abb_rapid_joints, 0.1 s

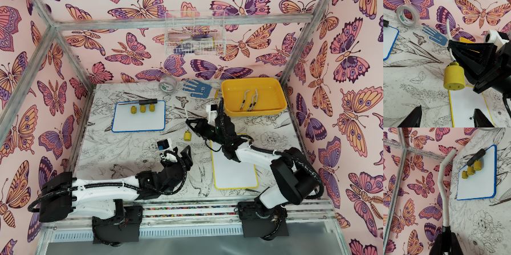R joints 35 85 40 33 -18 68, 331 -8 204, 58 78 -22, 11 -34 -93, 8. L joints -77 71 38 4 -53 -55, 209 23 204, 90 -31 -30, -13 -86 50, 58. Camera -150 -9 974, 51 -1 -86, -4 -100 -1
T_ROB_R: MoveAbsJ [34.7,84.9,39.7,32.7,-17.9,68.3], vmax, fine, tool0;
T_ROB_R: g_MoveTo 8.1;
T_ROB_L: MoveAbsJ [-76.9,70.9,37.8,3.8,-53.5,-55.0], vmax, fine, tool0;
T_ROB_L: g_MoveTo 57.9;

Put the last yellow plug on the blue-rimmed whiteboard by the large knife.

T_ROB_R: MoveAbsJ [34.6,85.1,39.8,32.2,-17.7,68.0], vmax, fine, tool0;
T_ROB_R: g_MoveTo 0.0;
T_ROB_L: MoveAbsJ [-75.4,72.6,39.2,6.0,-51.9,-53.0], vmax, fine, tool0;
